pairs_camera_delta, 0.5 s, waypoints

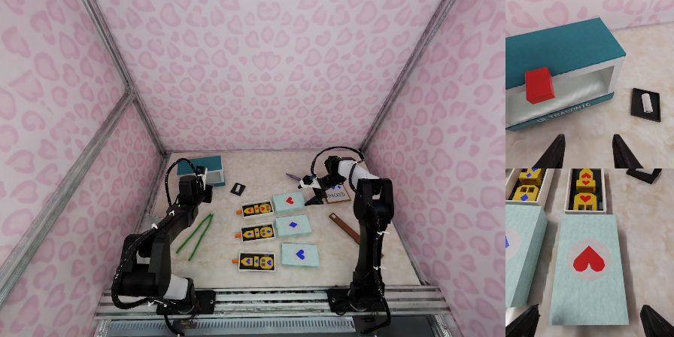R 237 123 975, -74 51 43, -18 -77 61, 89. L -205 78 928, 13 -29 95, 99 13 -9, 43. Camera 893, 0 -64 -77

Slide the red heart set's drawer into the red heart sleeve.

R: position x=+0 y=+2 z=+2 rotation rx=-1.7 ry=-2.1 rz=+1.4 grip=+1 | L: position x=+50 y=+42 z=+4 rotation rx=-1.3 ry=+15.5 rz=+20.7 grip=-4
